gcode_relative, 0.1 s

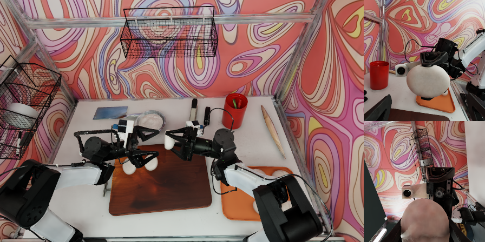R 296 -18 267, 17 98 9, -20 13 -97, 53. L 289 29 258, 14 -97 18, -98 -11 18, 98. Camera -100 -99 854, 63 5 -78, 4 -100 -4

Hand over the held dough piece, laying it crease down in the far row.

T1 G91 G1 X0.0 Y0.0 Z0.0 A0.1 B0.0 C-0.2 S11.9
T2 G91 G1 X1.9 Y-8.3 Z0.8 A0.2 B0.0 C0.1 S98.6
